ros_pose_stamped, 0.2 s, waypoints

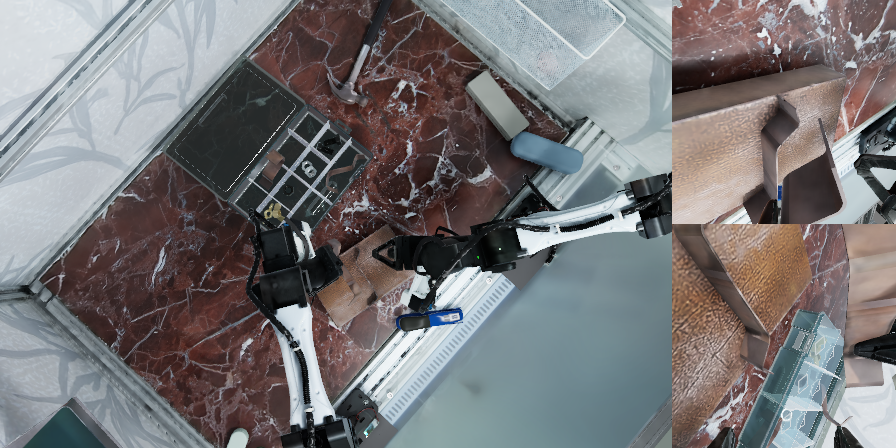R 200 -57 140, 56 53 -64, 45 45 77, 49. L 260 27 143, -25 -48 -84, -18 -83 53, 3. Camera 265 17 1157, 5 -5 -100, -74 -67 0
right_pose: {position: {x: 0.1999, y: -0.0570, z: 0.1404}, orientation: {x: 0.352, y: 0.833, z: 0.390, w: 0.173}}
right_gripper: {position: 0.0490}
left_pose: {position: {x: 0.2597, y: 0.0273, z: 0.1429}, orientation: {x: 0.952, y: -0.123, z: -0.096, w: 0.264}}
left_gripper: {position: 0.0035}

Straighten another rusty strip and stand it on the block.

right_pose: {position: {x: 0.2323, y: -0.0555, z: 0.1611}, orientation: {x: 0.384, y: 0.809, z: 0.430, w: 0.112}}
right_gripper: {position: 0.0479}
left_pose: {position: {x: 0.2397, y: 0.0355, z: 0.1245}, orientation: {x: 0.952, y: -0.143, z: -0.094, w: 0.255}}
left_gripper: {position: 0.0000}
